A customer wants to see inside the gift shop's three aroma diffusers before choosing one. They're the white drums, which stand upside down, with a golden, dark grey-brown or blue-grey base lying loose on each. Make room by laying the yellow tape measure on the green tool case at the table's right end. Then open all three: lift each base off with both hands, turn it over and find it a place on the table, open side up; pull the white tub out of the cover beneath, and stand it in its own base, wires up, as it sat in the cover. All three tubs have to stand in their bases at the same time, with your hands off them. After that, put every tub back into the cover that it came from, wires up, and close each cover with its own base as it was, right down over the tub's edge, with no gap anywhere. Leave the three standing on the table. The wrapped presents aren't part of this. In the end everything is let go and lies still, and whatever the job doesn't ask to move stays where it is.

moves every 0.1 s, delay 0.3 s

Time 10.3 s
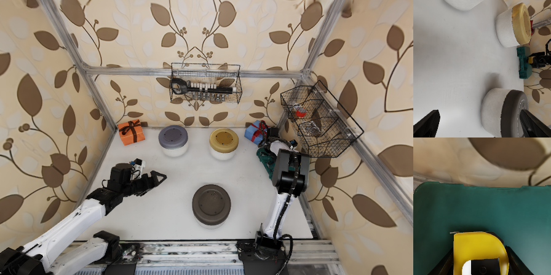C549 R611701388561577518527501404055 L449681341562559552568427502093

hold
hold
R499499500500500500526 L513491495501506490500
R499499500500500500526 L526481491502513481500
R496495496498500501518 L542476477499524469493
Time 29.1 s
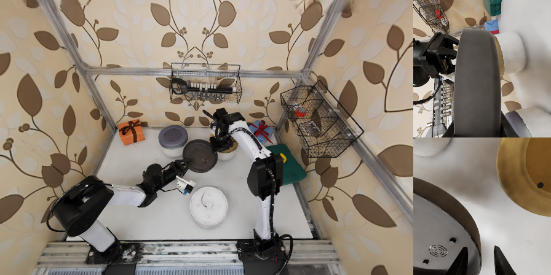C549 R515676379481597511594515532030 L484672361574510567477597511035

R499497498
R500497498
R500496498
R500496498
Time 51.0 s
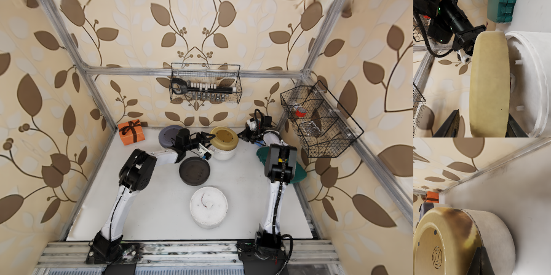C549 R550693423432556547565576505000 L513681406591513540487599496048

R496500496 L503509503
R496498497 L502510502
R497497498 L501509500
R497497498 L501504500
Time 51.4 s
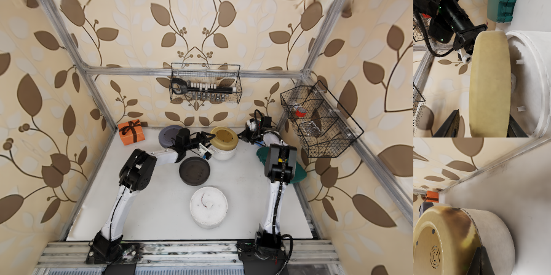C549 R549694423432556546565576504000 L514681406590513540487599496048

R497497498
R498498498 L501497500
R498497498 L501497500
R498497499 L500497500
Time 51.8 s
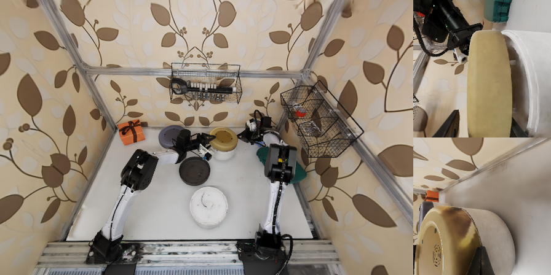C549 R549694423431556546565576504000 L514684407590515540486599494048

R498497499 L500498500
R499497500 L500498500
R500497501 L500498500
R501497501
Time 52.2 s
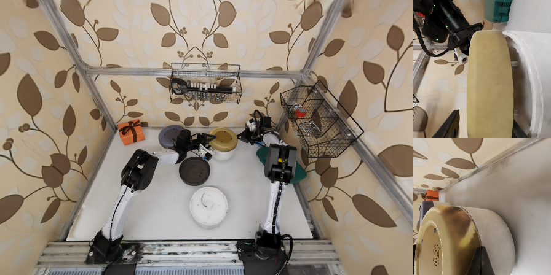C549 R549694422431557545565576503000 L514684407590515540487599494048

R501497502
R501497502
R501497502
R501497502
R501497501
R501498501
R501498501
R501498501
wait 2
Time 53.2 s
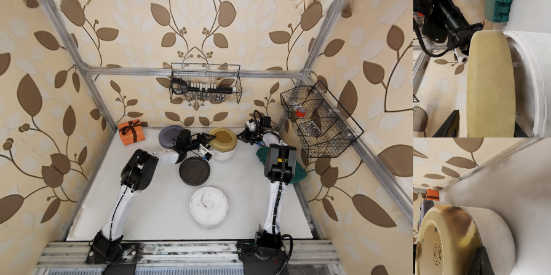C549 R548694422431556545564576503000 L514684407590515540487599494048

hold
L500499500501500500472
L500499500501500500472
L500499500501500500485
L500499500501500500486
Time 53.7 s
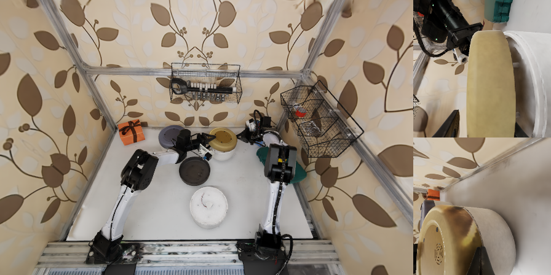C549 R548693422431556545564576504000 L514684407590515540487599494041

L500499500501500500486
L500499500501500500486
R500499499499500500500 L500498499
R499498498 L500497499500500501490
R499493497498500500500 L499492499
R499488496497500500500 L499488499499500501490
R499480495497500500500 L499481499
R498472495497500500500 L499473499
R497466493496499501500 L499464498
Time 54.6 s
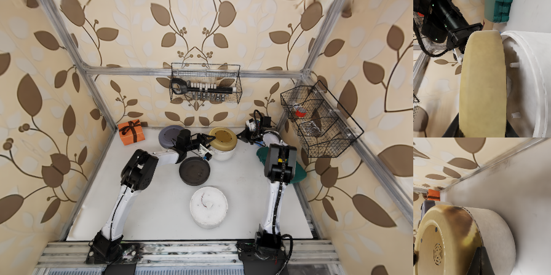C549 R548693422431556545564576504000 L514684407590515540487599494035

R495462491496498501500 L498456498
R508462496497498501500 L495452496497499500490
R521465501497498500500 L491451494494499499490
R525461503501499495514 L494459491480498492490
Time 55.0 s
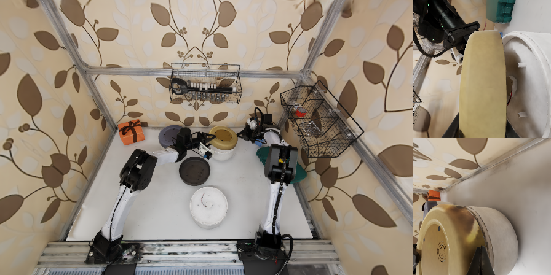C549 R549688421432558544565576501000 L514680407590515540486599494035

R527471503502501490507 L498466490466498486490
R530479494501504484507 L502468488453497480490
R532474492503506479500 L505465485444497476490
R533461489509508475510 L507458483441497474490
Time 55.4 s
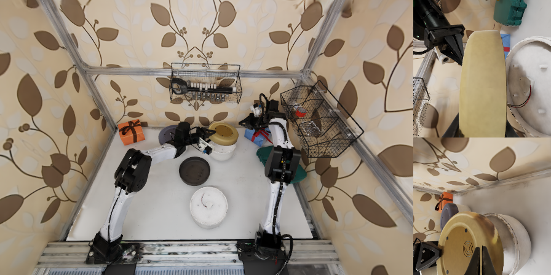C549 R550664424431554548566574512006 L514671406590516540489598485035

R535446486515509472507 L508450482441497473490
R534439476518510470511 L508445482442497473490
R534429469523511469507 L507444482442497474490
R530438457525512469511 L506446483441497475490
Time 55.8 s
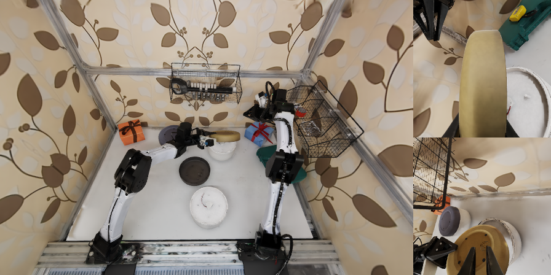C549 R554648422439557556576562520014 L516672403591520536509577436035

R528452452526513470507 L506448483440497476490
R526494461521513475507 L506450482441497478490
R524525476518512480500 L506451482442498479490
R522557489510510485500 L505451482449498481490
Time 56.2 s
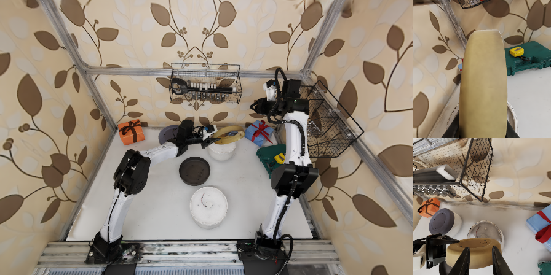C549 R557625406456554571589537527028 L519666399593518531526525407035

R520570496505509489500 L504450484456499483490
R518556501502508491500 L501452487472500487490
R516539500501507493500 L500453490485500490490
R515513506503507493500 L497456492495501492490
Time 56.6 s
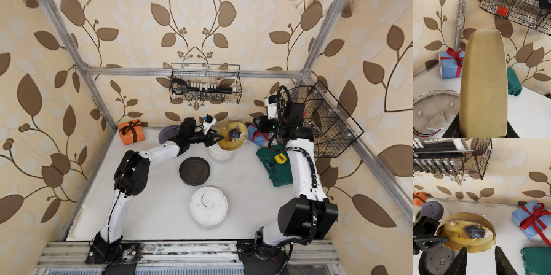C549 R559633390467550580594521526033 L522662396595518527531467411035

R515503507503506494500 L496459493500501494490
R515501509502506495500 L496460494503501494490
R515504509501506495500 L495461494504501495490
R515506508500506495500 L496460494505501495490
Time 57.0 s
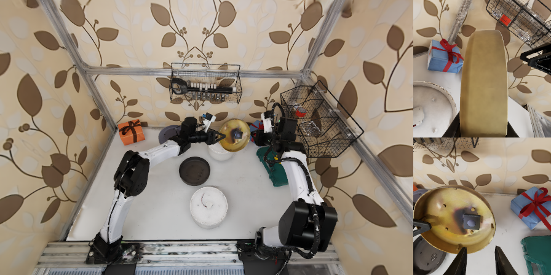C549 R559646387469552580595519524033 L524660394595517525530447421035

R515507508500506495500 L496460494505501495490
R513507506499505496500 L496463495505501495490
R510508505498504498500 L497473496504501496490
R507508504498502499500 L499487499503501498490
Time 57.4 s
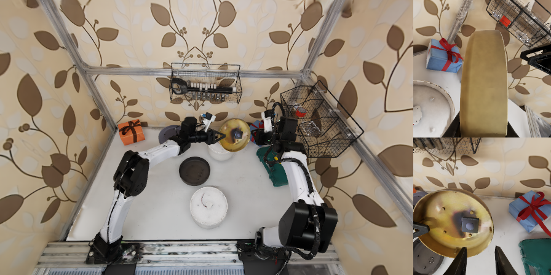C549 R560645387471551581596517524033 L524658394595517525530445422035

R504507503 L500502502
R502503502 L500510504
L500511504
L500511503
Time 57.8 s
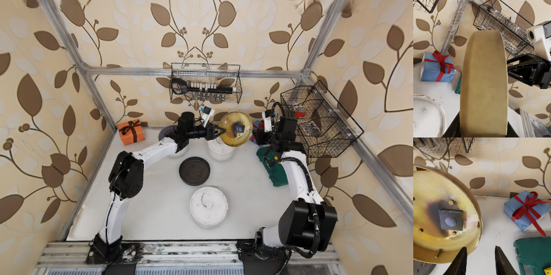C549 R562646389475552582597514521033 L523647392597511524526448418035

L501511503
L501511503
L501511502
L501510502
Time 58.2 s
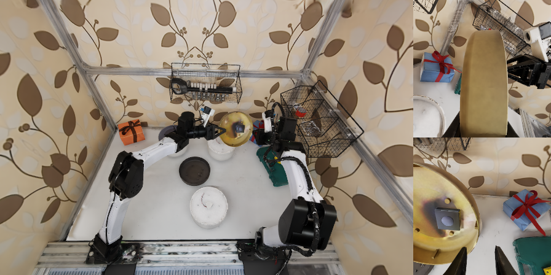C549 R562647389475552581597514520033 L523647392597511524526448418035

L501510502
L501510502
L501509502
L500506501
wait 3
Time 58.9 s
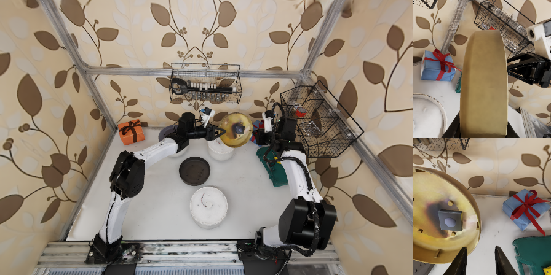C549 R562647389475552581597514520033 L523650392597511523526448419035

R501500505500502499500
R502502510501505498500
R498507518500505497500
R495511525500506497500
R491513525500503498500
R491512523
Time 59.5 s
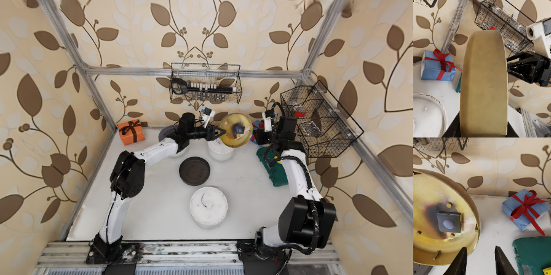C549 R563648390477553582597514519033 L523650393597512523526448419035

R495506516501502499493
R496502511501502500493
R497497507 L500498500
R497496504 L500498500
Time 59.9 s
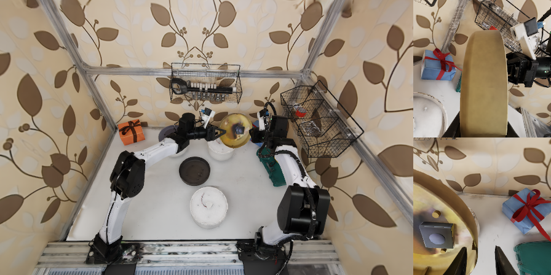C549 R560654397479555581598512518032 L523650392597512523526448419035

R497497503 L500498500
R497498502 L500498500
R496498502 L500498500
R496498502 L500498500
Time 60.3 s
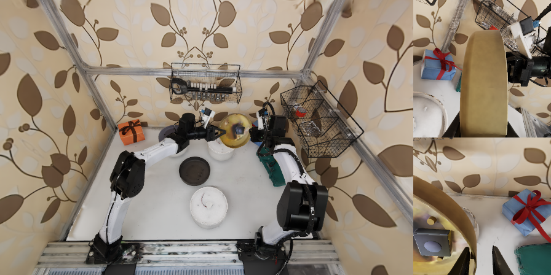C549 R560654399479555581598512517026 L523650392597512523526448419035

R497498502 L500498500
R500499501 L500498500
hold
hold
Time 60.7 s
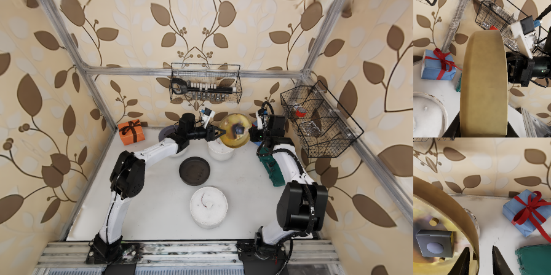C549 R559654399479554581598512517026 L523650393596512524526448419035

L500498500
hold
hold
hold
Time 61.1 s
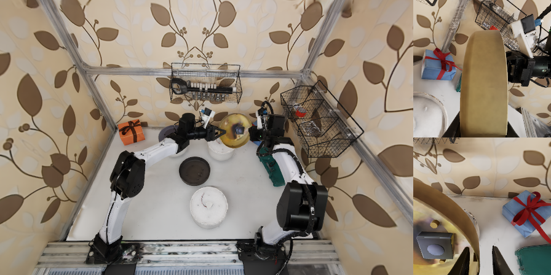C549 R559654399480554582598512516026 L523650393596512524526448419035

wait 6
R500501500500499500474
R500501500500499500474
R502501500500500499490
R502501500500501499494
R501501500500501499494
R502501500500501499494
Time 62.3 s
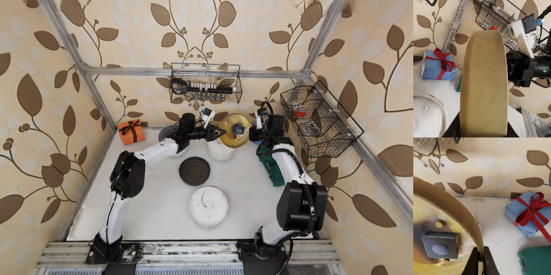C549 R558653399478554581598513518007 L523650393596512524527448419035

R502501500 L500498499500500500532
R502501500 L500499499500500500532
L500499499500500500523
R498497500 L499504499
R497494499 L499506499497500502500
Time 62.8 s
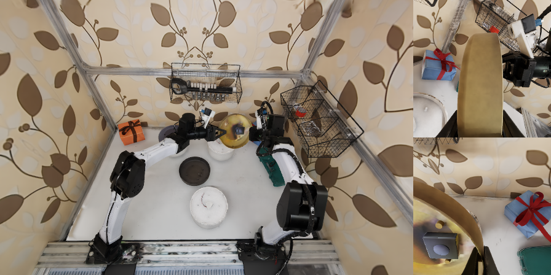C549 R559654399479554581598512517007 L523650393596511524526448418054

R497494499 L499507499497500502500
R497494500 L488504495498501501500
R496494500 L477501491499502501500
R497494500 L465500489
R498495500 L458497490
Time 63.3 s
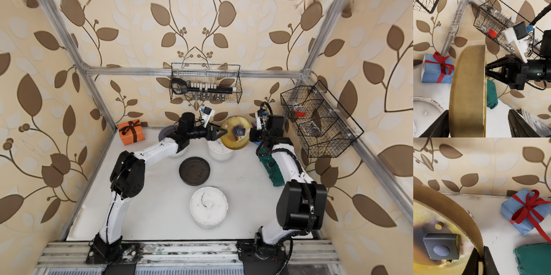C549 R560655399482556581598511515006 L523648393597510524526449418066

R502507489494502500494 L462498494501500500500
R505520478486504500494 L470503495500500501500
R511538458474507499494 L484507497
R516551441464510497494 L493512497
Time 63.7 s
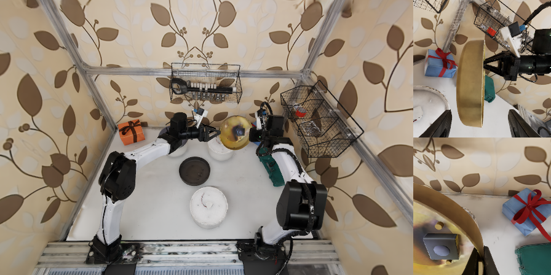C549 R559655399480556581598512516006 L513647390597511524526448419066

R519558431459512495494 L498513498
R522561425456513494494 L498513498
R523562424456512493494 L498513499
R523561424455510493494 L498513499
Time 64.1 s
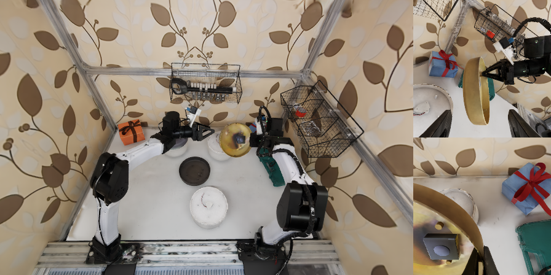C549 R561664390484571568599514508006 L508645389596510524526449418066

R523562428456509492494 L498510500
R522565432456507493494 L499506501
R518566445464505494494 L499503501
R514563458472503496494 L499503501
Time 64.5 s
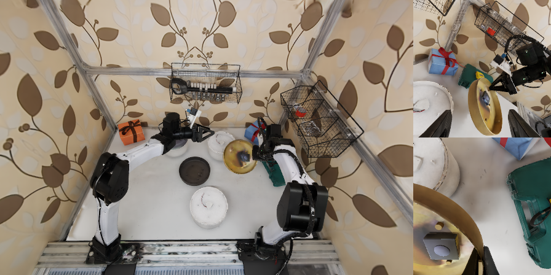C549 R567679373495592540599509493006 L508647388597512523526448419066

R509555471482501497494 L500503501
R505547482489500498494
R504535486492499498494
R503526486492499499494
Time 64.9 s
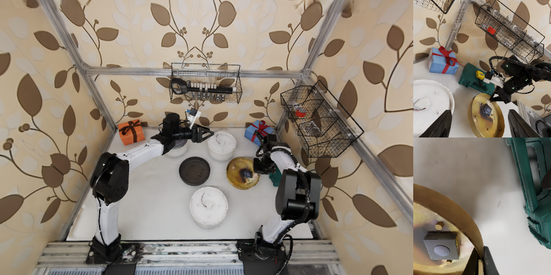C549 R572698361500599511599501486006 L507647388597512523526448419066

R502518485491499499494
R502515482490499499494
R502513480489499499494
R501512479489499499494
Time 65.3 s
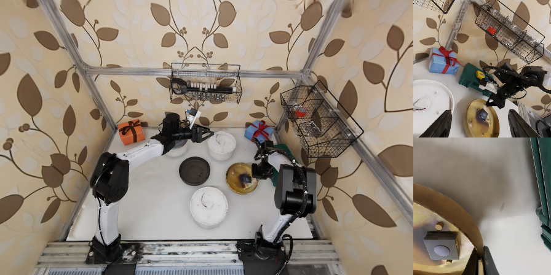C549 R572707360501600509599501485006 L507647388597512523526448419066

R501511479489499499494
R501510480490499499494
R501510480489499500494
R501510479489499500494
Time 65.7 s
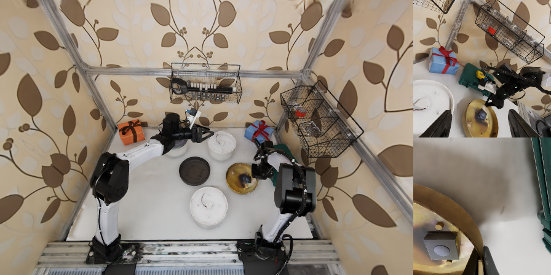C549 R572709360501600510599500485006 L507647388597512523526448419066

R501509480490499500494
R501506484492499499494
R502504489495499499494
R502503493497499499494
R502502496
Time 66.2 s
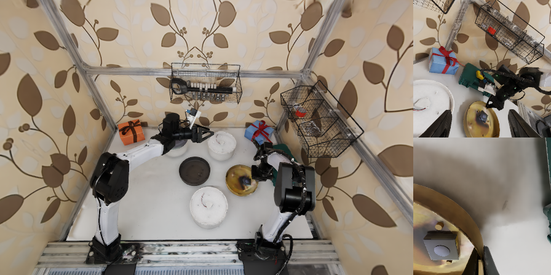C549 R572710357500600504599500485006 L507647388597512523526448419066

R502501499
hold
hold
R501501500500499499518 L491506504496498502500
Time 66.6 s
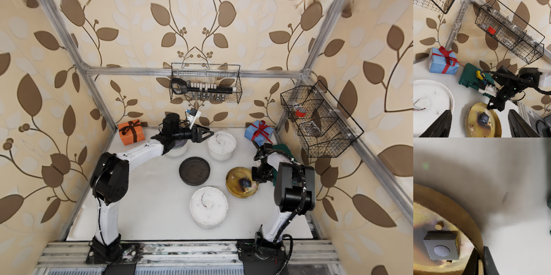C549 R572711355500600501599500485006 L507647388597512523526448419066

R501501500500500499518 L483512507492496505500
R500495495498500500515 L460518516487492509487
R497488493497500501500 L441522523482489511487
R495472497499498502500 L427520527480487512484
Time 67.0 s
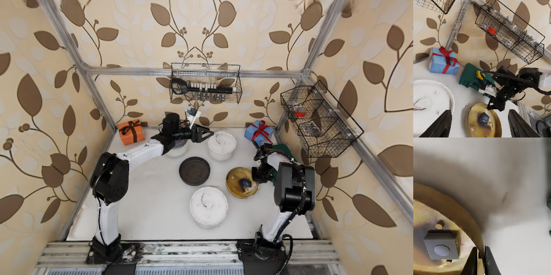C549 R573711355501600501599499486016 L507648389596512524527448419066

R494457503502496503500 L422514527480486511490
R476445518517481505505 L426508524482487509485
R456439526530467507505 L430507522483489507490
R437443528538455507509 L433515521482490506485
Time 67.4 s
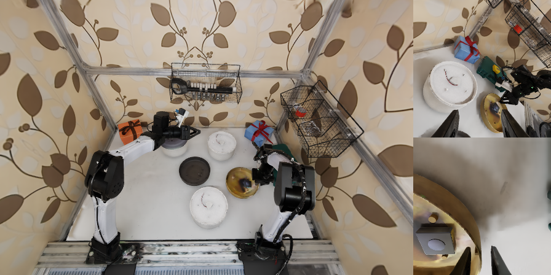C549 R573710353502600496599498487024 L488658399590527533543438434047

R425451529541447507507 L433526522479490506490
R425458532542445505510 L434541523476489505486
R426459536544445503507 L435551522473489504490
R427457540548445501510 L437553520473490503487
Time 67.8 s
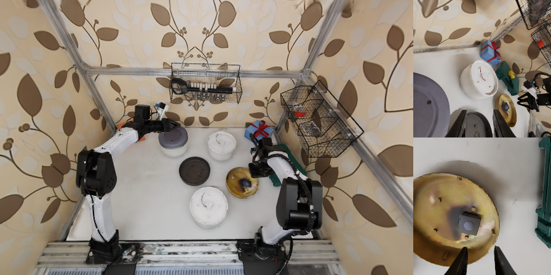C549 R565696357499599516599499511031 L466657408583536543555434449030

R426453543551445499506 L438549520474490501492
R426451545554447498509 L444547522479491500489
R425449546556447497506 L451547523482491499493
R425450547558449496510 L475543519488495499500
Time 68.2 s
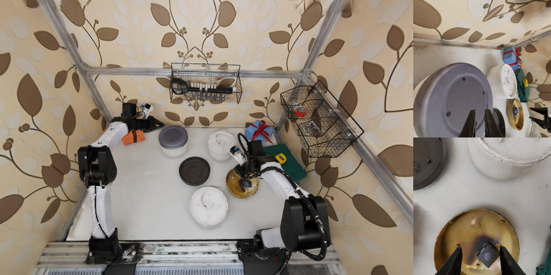C549 R545689362480588543580489559044 L442668420574548546564428472011

R425453546559450495507 L495539514493499499500
R425459545560452494509 L507530504494501499500
R424459543561453494506 L512520501496501499500
R424460545562455494509 L511509498497501500500
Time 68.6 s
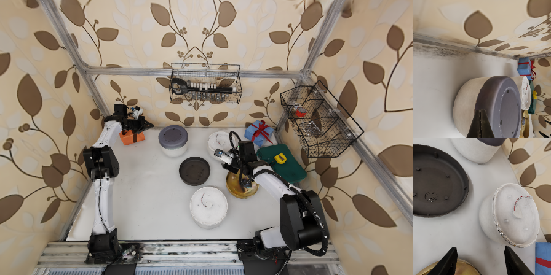C549 R523682375454563563537449578057 L422683431569554549566426489000

R423455548564457496506 L508505498
R425456550562461498508 L506505497497500500500
R427463547558465500505 L505505497496500500500
R444479531541475502500 L505506497496500500500
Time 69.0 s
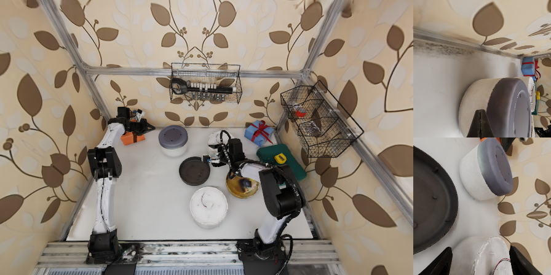C549 R503684388432541560500417556068 L423688433569555547566426490000

R460494516525484503500 L505506497496500499500
R476497501513490503500 L505507497496500499500
R482493499508493504500 L504507497496500499500
R486488498506494504500 L502506497
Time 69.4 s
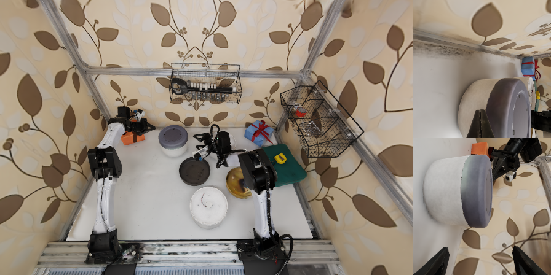C549 R486685404417520552486402515074 L424688433569555547566426489000

R488488498505495504500 L500503499
R488489497504495503500
R489489497503495503500 L499497501
R489490497503495503500 L499497501
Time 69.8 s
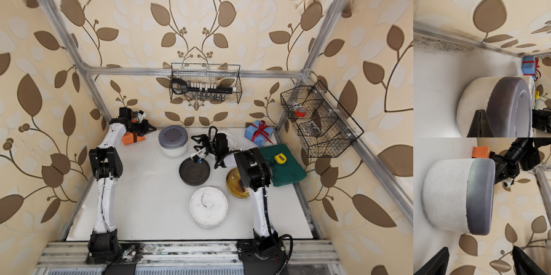C549 R483687405415516550486401509074 L425690432570556545566425492000

R489489497503495503500
R490490497503496503500
R493490497502497502500
R496492499502498502500
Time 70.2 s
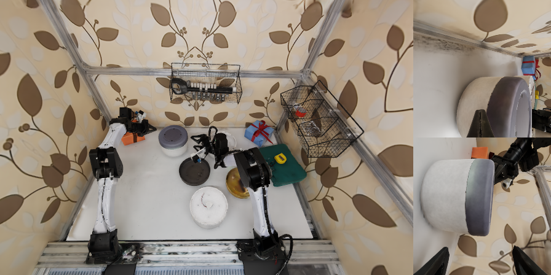C549 R483687405415516550487401508074 L425690432570556545565425492000

R499494500
R500496501
hold
hold
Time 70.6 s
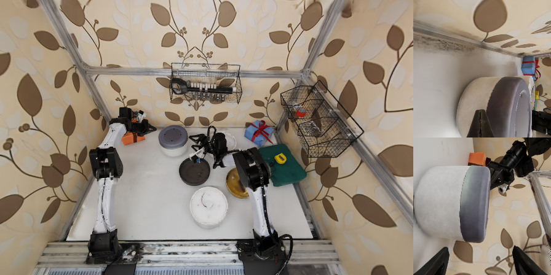C549 R480685404413513547488401505074 L425690432570556545566425492000

hold
R499501502 L502499501502500500500
R497502504499501500500 L503499503503499501500
R490505506 L509502501503499500500
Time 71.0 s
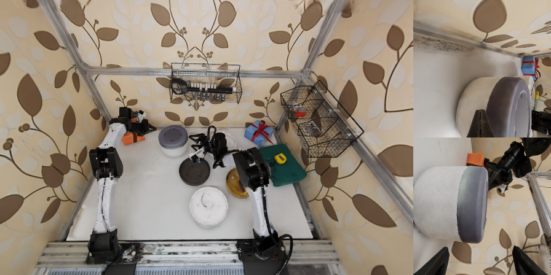C549 R480685404412512546489401505074 L425690432570556545566425492000

R484509508 L514500498503499500500
R481511507 L518494495504500501500
R481512507498502499500 L519482496506500501500
R488510506498502498500 L515472498508500501500
R493509505498502498500 L509471499507500501500
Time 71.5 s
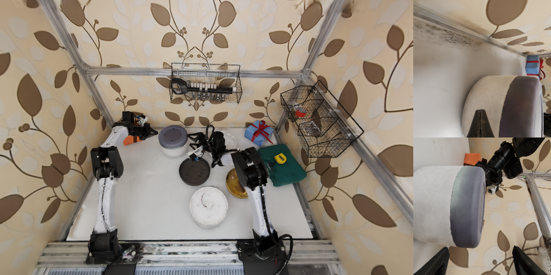C549 R476684406412510546490401504074 L427698431570558543565424496000

R498509504497502498500 L503473501507500501500
R500509503497502498500 L500478501506499501500
R500510502497502498500 L500480500505499501500
R500510501497502498500 L500480500504499501500
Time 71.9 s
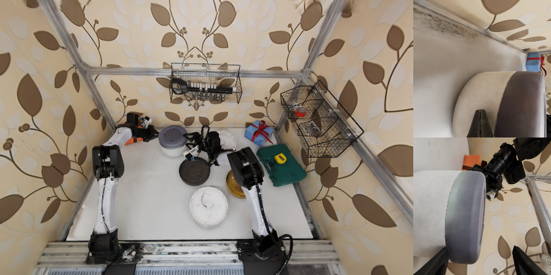C549 R472685407411510545490401503074 L432698429570557542565424495000

R501510501497502498500 L500477501505500501500
R500509501497502498500 L500476501505500501500
R500508501 L500478501505500500500
R500506500 L500484501504500500500
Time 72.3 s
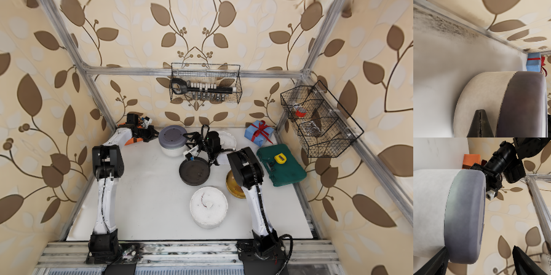C549 R472685407412510546490401503074 L432699429570558543565424495000

R500503500 L501494500
L501505499
L501509498
L501507499
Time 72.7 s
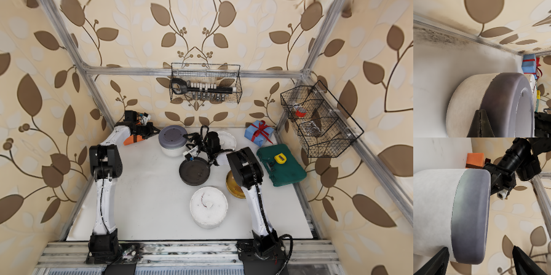C549 R472687407412513547489401506074 L432691430569555546566425491000

L500504500
L500504500
L500504500
L501504500
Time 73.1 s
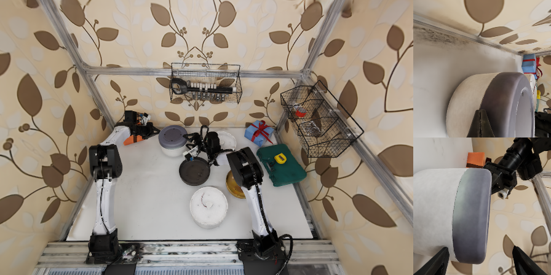C549 R472687407413513547488401506074 L432692429569556546566425491000

L500504500
L500503500
L500504500
L500503500
L500503500
L500503500
L500503500
L500503500
L500503500
L504503498498501499500
L508503496497502498500
L510503495497503498500
L510502495497503498500
L509501495498503498500
L509501495498503498500
L509501495498503498500
L508501495498503498500
